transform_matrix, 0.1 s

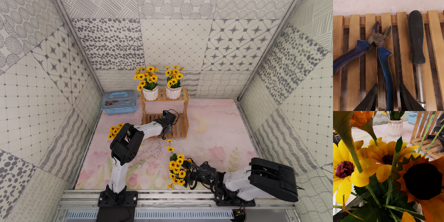R 130 -18 66, 38 83 -41, 91 -41 0, 94. L 423 63 39, 56 -1 -83, -3 -100 -1, 36. Camera -108 57 884, 63 -1 -78, 0 -100 0
right matrix: 0.167 0.910 0.379 0.130 0.371 -0.414 0.831 -0.018 0.914 0.002 -0.407 0.066; gripper: 0.094
left matrix: 0.826 -0.032 0.562 0.423 -0.035 -0.999 -0.006 0.063 0.562 -0.015 -0.827 0.039; gripper: 0.036

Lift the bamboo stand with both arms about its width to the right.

right matrix: 0.220 0.914 0.341 0.116 0.492 -0.406 0.770 -0.046 0.842 -0.001 -0.539 0.053
left matrix: 0.795 -0.024 0.607 0.406 -0.023 -1.000 -0.010 0.067 0.607 -0.006 -0.795 0.082; gripper: 0.045
